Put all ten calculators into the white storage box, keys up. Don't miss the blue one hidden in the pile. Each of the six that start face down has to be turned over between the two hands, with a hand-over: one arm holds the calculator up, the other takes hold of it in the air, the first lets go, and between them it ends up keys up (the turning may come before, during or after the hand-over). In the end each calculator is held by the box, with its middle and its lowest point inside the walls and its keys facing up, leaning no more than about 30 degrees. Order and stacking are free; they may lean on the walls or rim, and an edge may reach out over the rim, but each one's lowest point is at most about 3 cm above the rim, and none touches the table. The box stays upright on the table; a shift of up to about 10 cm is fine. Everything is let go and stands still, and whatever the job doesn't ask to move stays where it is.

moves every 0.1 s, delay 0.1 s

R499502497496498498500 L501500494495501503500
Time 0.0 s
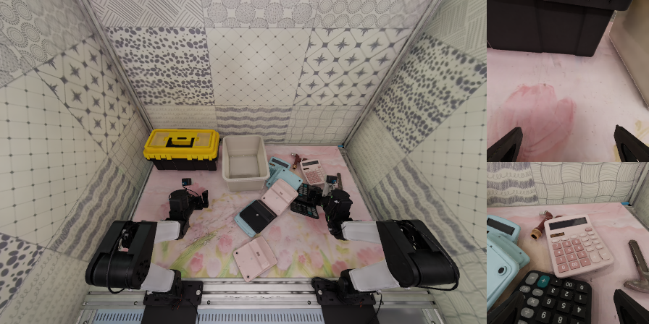C551 R592682358505538592600501494092 L447689353508550586599488497093

R498503493493497496500 L503501489491502506500
R498497488490493493493 L518489481490507512489
R497487486490489490493 L531476478491512517489
R498479482490484487490 L547470473494519521488
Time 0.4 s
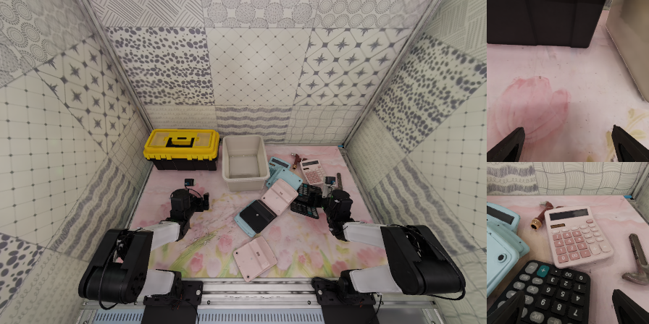C551 R592683355504544590600497497087 L451687349510555583599493493086

R498476478489481484494 L552473470494522523493
R498477472488478483491 L555484467493524526491
R497479469487476482493 L555488467493525527494
R497481466487474482490 L555489470494526528491
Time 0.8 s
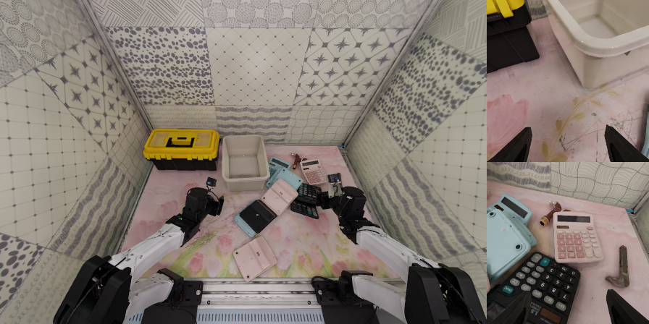C551 R593672349497549587598483513075 L473676341522559578593511465073

R496482464486473482493 L555487473496527529494
R496481461487472483489 L556488477497528530491
R495478460488472484492 L556492478496528531494
R495476458488471486489 L555495479497528532491
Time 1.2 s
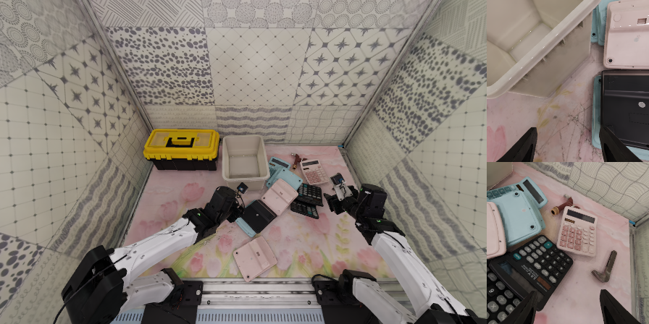C551 R595663341489558581588468535062 L496670333532567567572530437062

R493475457489471487492 L555495481498528533494
R492474456489471489492 L554497482499528533492
R490473455490470491500 L554498483500528533495
R489469456492471493500 L551500483500527533500
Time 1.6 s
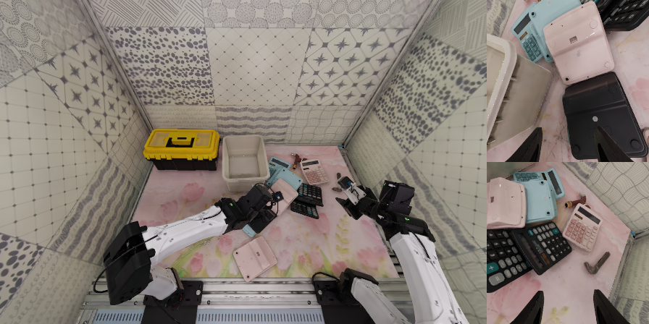C551 R598653331481566572572460556050 L520666327532576556538544419052

R489468458493472495500 L550501484501527533500
R489470462495476498500 L549504486502526532500
R490471467497480500500 L547507487502525531500
R492477475500486501500 L544514491503522528500
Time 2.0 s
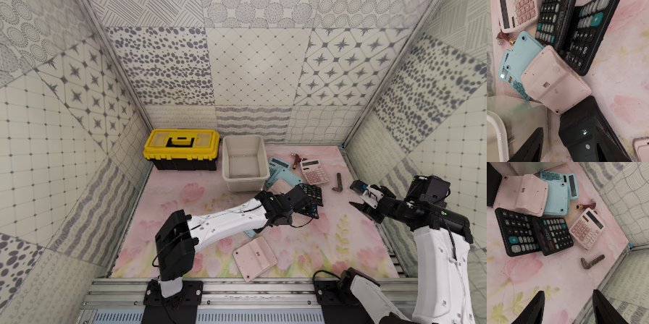C551 R600642323474571566557456569049 L541665324528582550506551414051

R494481482501491502500 L542519495503520526500
R492489488501494503500 L527525500503514520500
R490492492500496504500 L516528504502508515500
R489495495500496504500 L499521503501504511500
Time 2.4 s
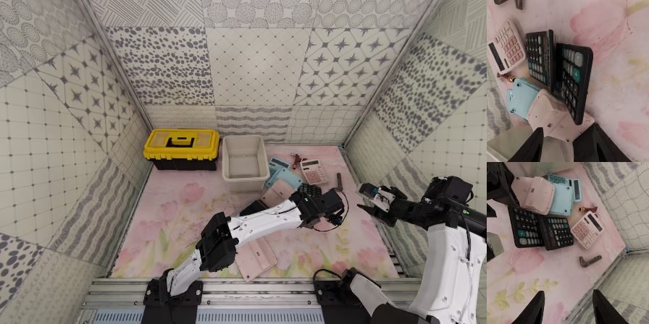C551 R602636318471571564551455573049 L562669322523585547476552418051

R491494496500497504500 L496510503501502507500
R492494497501497503500 L494502503501501505500
R492494497501498503500 L494501503501500504500
R493495497501498503500 L494501502501500504500
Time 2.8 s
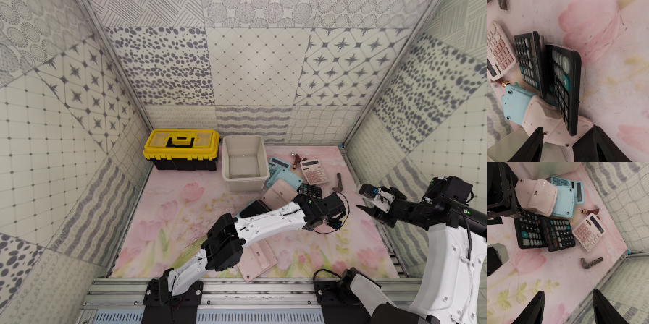C551 R601636318469571564550455574049 L562673322521586547472551419051

R495497498 L495501502501499504500
R497497498 L496501502501499503500
R499499499 L497502502
L497505501
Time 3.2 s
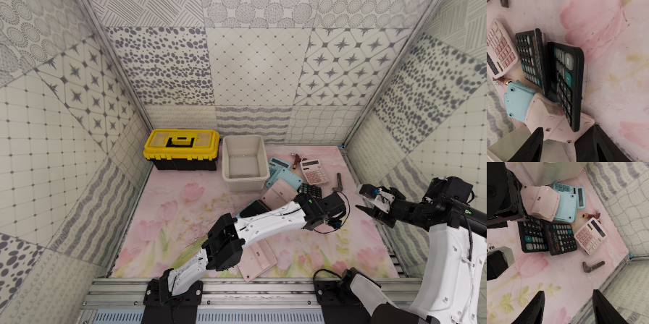C551 R599635317466570563550456575049 L562672323519586548471552419051

L498505500
L499504500
L499502500
hold
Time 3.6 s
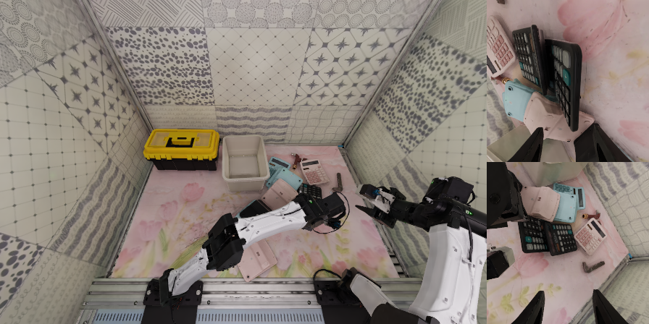C551 R599635317466569564550456575049 L561673323518586548470551419051

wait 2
L504499504504500497500
L509498508509499493500
L509498508513499491500
L511488507516500488500
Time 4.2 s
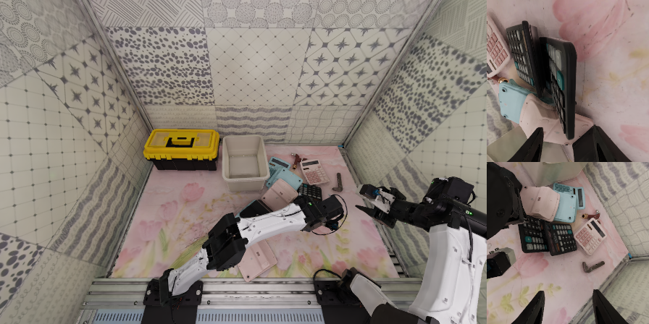C551 R599634317466569564550456575049 L560679324515585550470552420051

L512476507519500485500
L515468507520500482500
L515471504519501483500
L513477503518501485500
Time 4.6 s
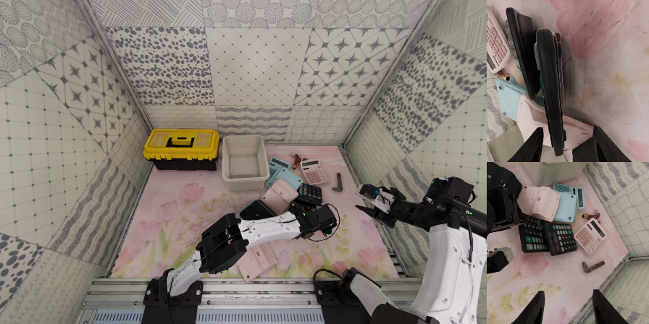C551 R599634317466569564550456575049 L559683325518577561471563428051

L512483506513501488500
L512485508509501490500
L513483510506501491500
L511484507505501493500
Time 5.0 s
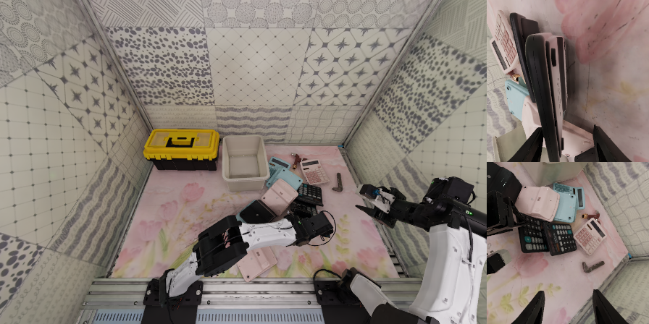C551 R599634317466569564550456575049 L560685325523570567473571435051

L508489506503500495500
L505493508502500496500
L505496509502499497500
L505498510501499497500
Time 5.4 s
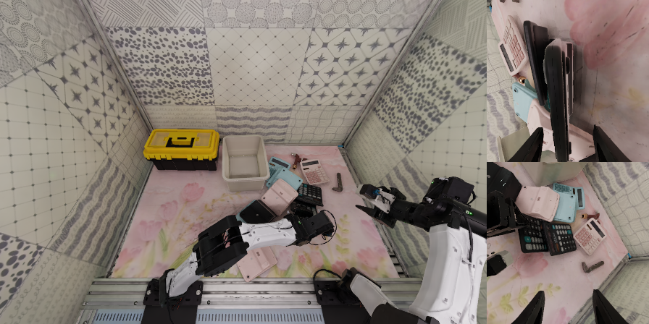C551 R599634317466569564550456575049 L562684326525569568474573436051

L506501509
L507499508501500497500
L508495506501500496460
L509491505502500495460
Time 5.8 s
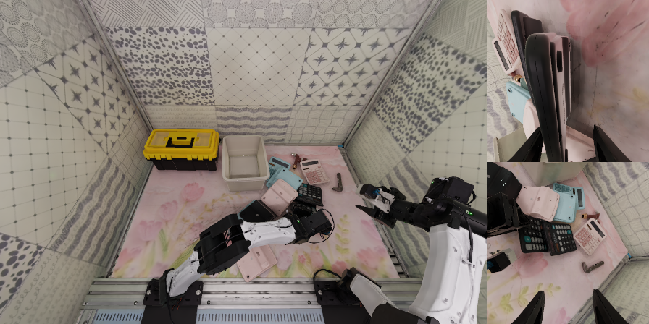C551 R599634317466569564550456575049 L561687328523569568474572436051

L509490504502500495468
L507495501500502497484
L507496499499502497485
L507496499499502497485
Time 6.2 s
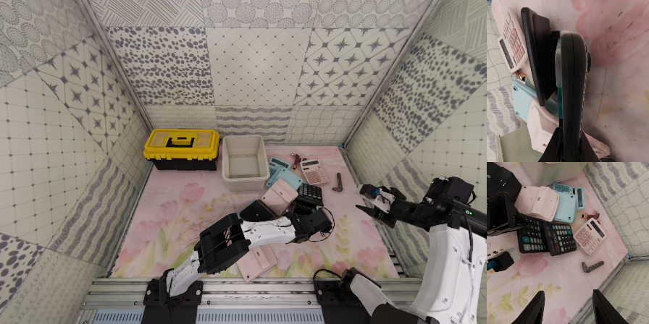C551 R599634317466569564550456575049 L561685329523567570476574437015

L506496499499502497490
L506496500
L505496500
L504497500
L504497500
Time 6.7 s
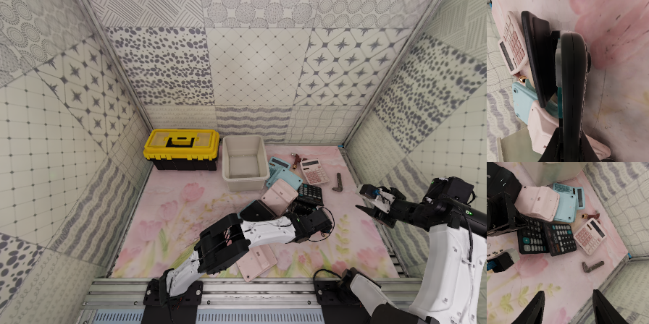C551 R599634317466569564550456575049 L562685329524568569475574437015

L503497500
L502497500
L501497501
L501497501
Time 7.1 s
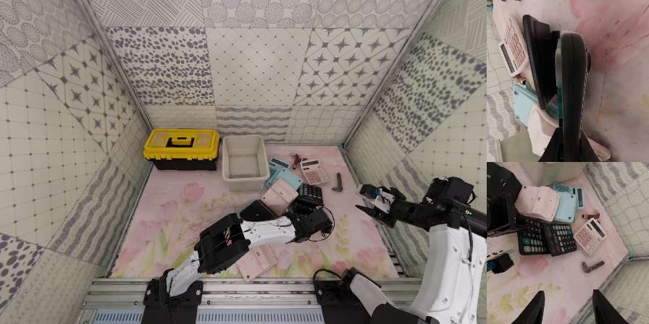C551 R599635317466569564550456575049 L563685329526568569475573437015

L500497501
L500497501
L500498501
L500498501
L500498501
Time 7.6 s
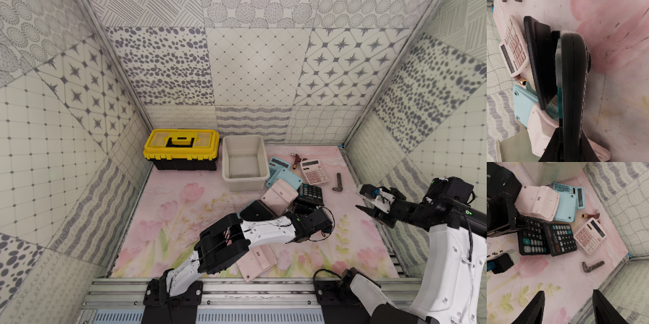C551 R599635317466569564550456575049 L563685329526568569476573437015

hold
hold
hold
L500498501
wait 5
L497498494501499500490
L494496487501498500490
L491496479
L486496474501497501490
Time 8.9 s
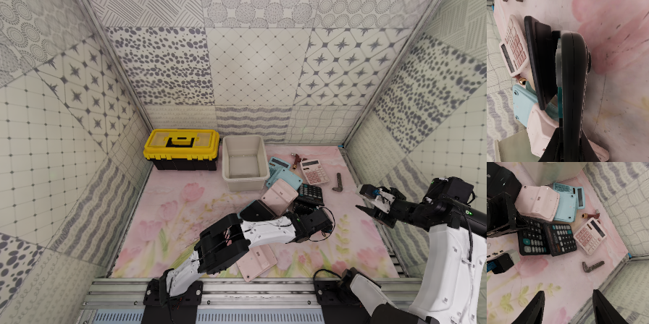C551 R599635317466569564550456575049 L563685328526568569477574436015

L482490465500498502490
L481484462500499503490
L479477461501499504490
L477473463502499505490
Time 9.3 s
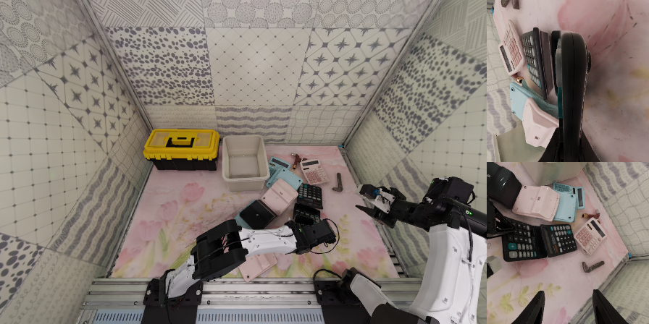C551 R599635317466569564550456575049 L562683318527568568478573436015

R501500500499501501500 L471459476505500507490
R501500500498502501500 L465446488507500509490
R496505497494507507500 L456435512511496509490
R490510493489512512500 L451427532514492508490
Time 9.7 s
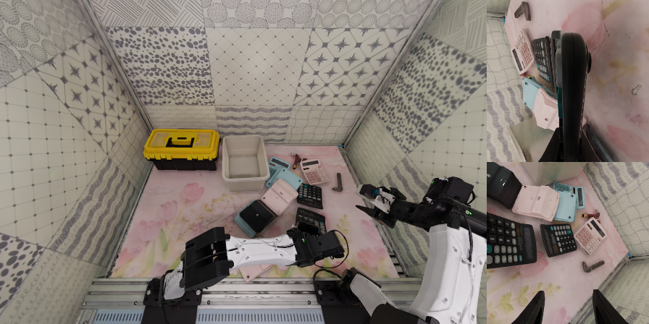C551 R599635317467570564551456574049 L559671309528567569476574438015

R477520487481518519511 L448428549515489505490
R466527483476521524511 L445433558514486503490
R457532480471521526514 L441444561512485502490
R455533480469522525509 L441452561510485500490
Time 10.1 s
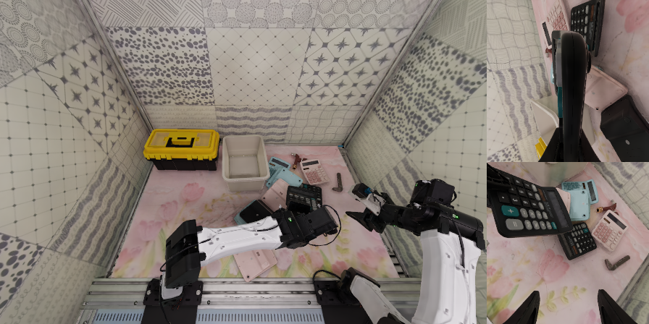C551 R591641313462574555565479573061 L547651324521559578485581443015

R450534482467518520513 L440462560509486498490
R448534484467515516509 L440467560508487496490
R444535486469512509512 L440479560506489495490
R443535488470511504508 L441490559503491496490
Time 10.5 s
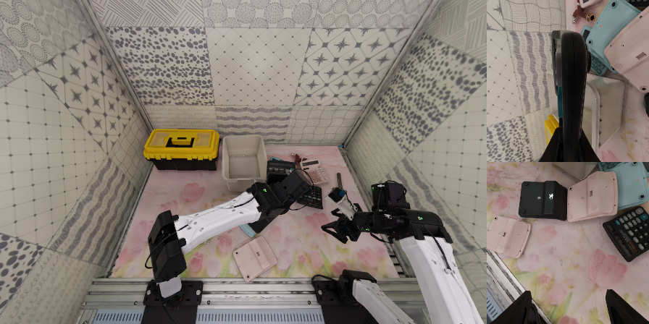C551 R573653304451582531570515570078 L528639346509552585500586448015

R439535490473510498512 L446506558499495499490
R437537492475512495508 L451515558496499502490
R435539492479515491500 L459527558492503505490
R434539492482518489500 L466539560488506507490
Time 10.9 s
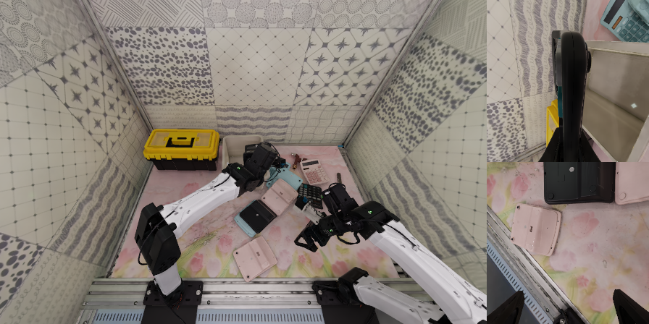C551 R552666296455589502569534564091 L508638367500552586509585448015

R437539492487519489500 L476549560486508508490
R439541492491519489500 L482552557486509507490
R455535495496515492500 L489546539489508506490
R468528496498510494500 L494539524492506505490
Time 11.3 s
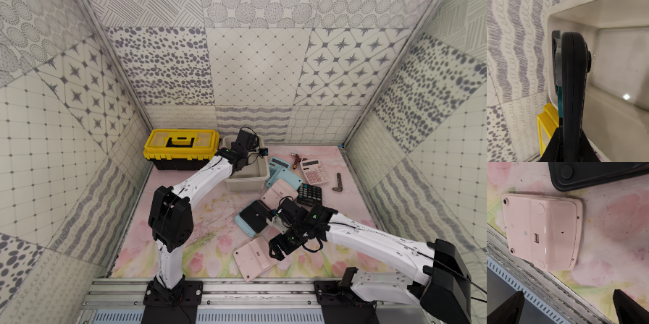C551 R534682288471595487580531551091 L496652388497561579506579439015

R481513503501507498500 L500525508495505504490
R488505505502505500500 L503512503498504502490
R492500505503503501500 L506503500500504501490
R494499504502502501500 L506501500500504501490
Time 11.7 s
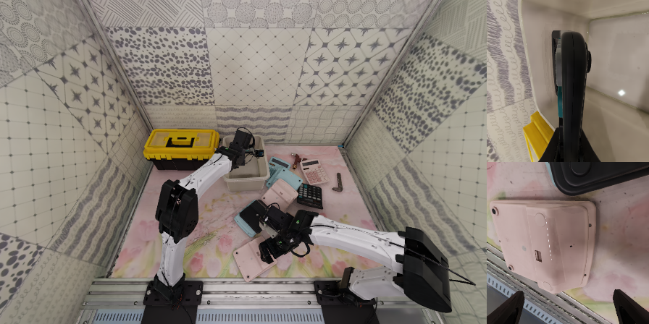C551 R529687287474596487584529546091 L494660392497566575503575434015

R495499503 L505501500500504501490
R496499502 L505501500500503501490
R496499502 L504501500
R497499501 L502501500
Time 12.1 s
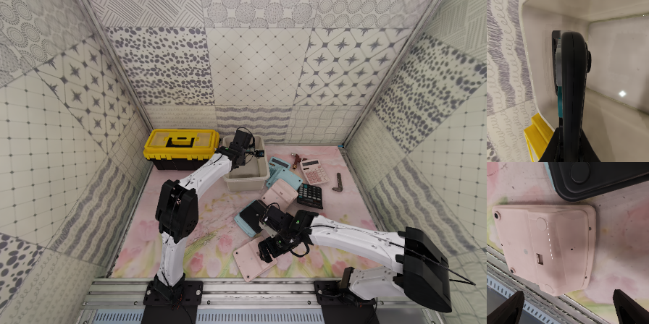C551 R529687287473596488584529545091 L494659392498566575502575434015

R497499502
R497498502
R498498502 L500502500
R499498501 L500502499
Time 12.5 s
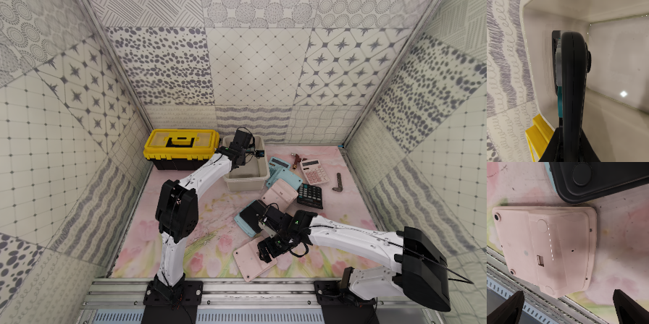C551 R528687288473596489585529545091 L494659392499565576501576435015

L500502499
L500502499
L499502499
L499502500
L499502499
L500502499
L500502499
L499502500
L499502500
L499502499
L500502499
L500502499
L500502499
R492505502503501502500 L502508503501500499490
R484510504506503505500 L504515507503500498490
R483516502506502504500 L505528509503500498490
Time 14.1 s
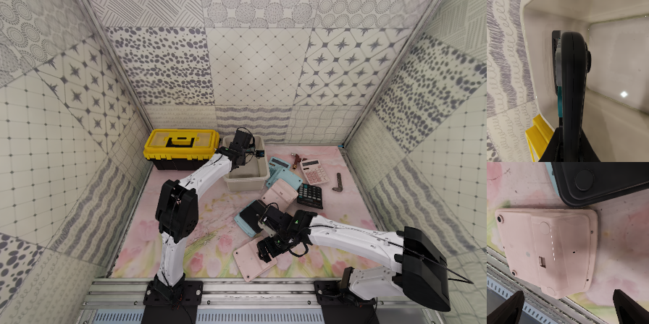C551 R527687288472596490584529545091 L495660393499565576501576435015

R488522499504502502500 L506537510
R494524499 L506535510
R498522499 L504529508
R499519499500501499500 L504520507503501499490
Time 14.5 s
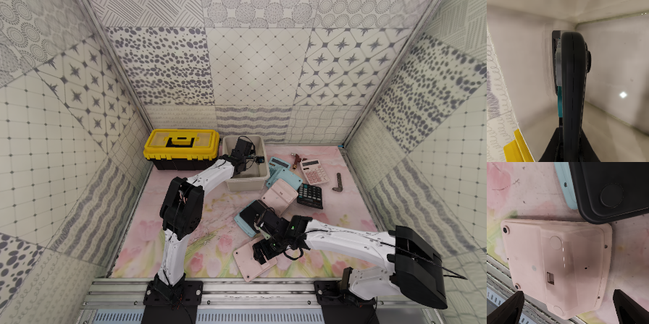C551 R523690288469595494584530546091 L495671394499565576501576435015

R500516498 L503514506503501499490
R501515497 L504511505
R503514496 L503510504
R504514496 L501510502500501500490
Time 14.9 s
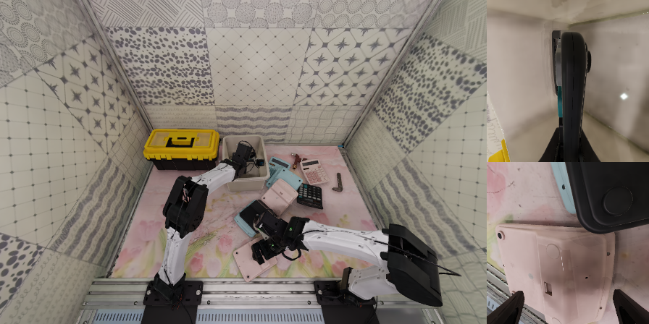C551 R522693288469595495584530545091 L496678395499564577502577436015

R504514495499499498500 L501509501
R505515495499499497500 L500510499499501501490
R505515495499499497500 L500511498
R506515495499499497500 L499512498498501501490
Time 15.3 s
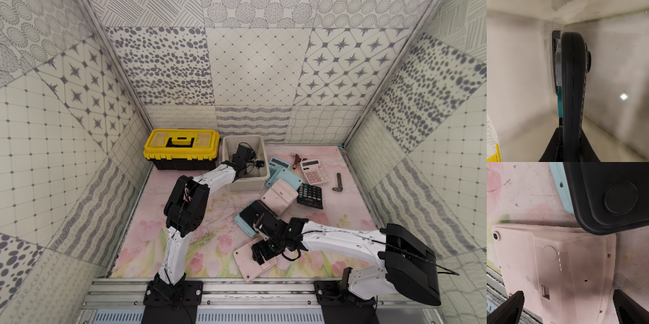C551 R522694288469595495584530545091 L496680395499564577502577436015

R506514495499500497500 L500510499
R505512495 L500507500
R504511496 L500504500
R504510496 L500503500
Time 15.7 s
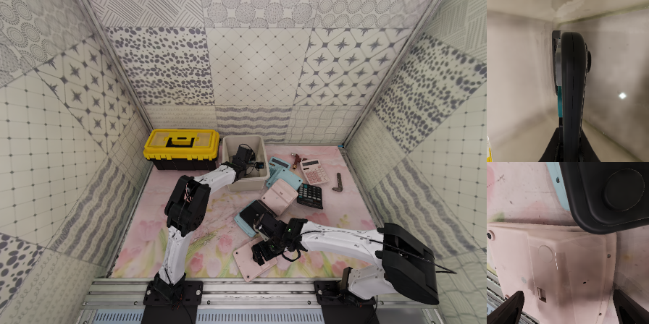C551 R523696288470595494584530545091 L496682395499565576501576435015

R505510496 L500503500
R505510496 L500503500
R504509497 L500503500
R502505499 L500502500
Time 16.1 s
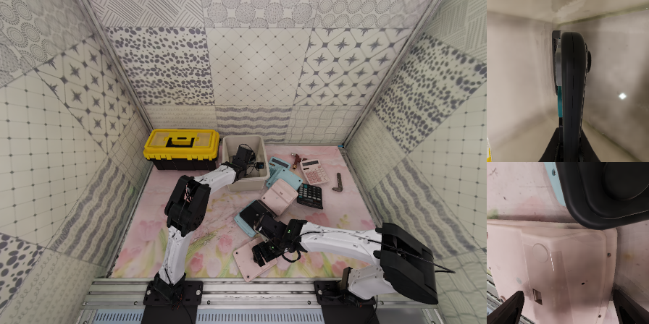C551 R523697287471595494585529545091 L496683395499565576501576435015

R501503499
R501503499
R501503499
R501503499
R499502498 L499500500500500501536
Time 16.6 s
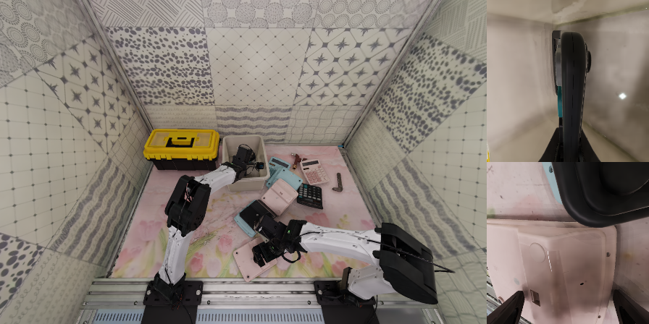C551 R523697287471596494585528545091 L496683394500565576501576435015

R498501498 L499500500500500500536
R496501497 L499503498499500501527
R494501496 L497506496497500501500
R496501497 L497512488491500501500
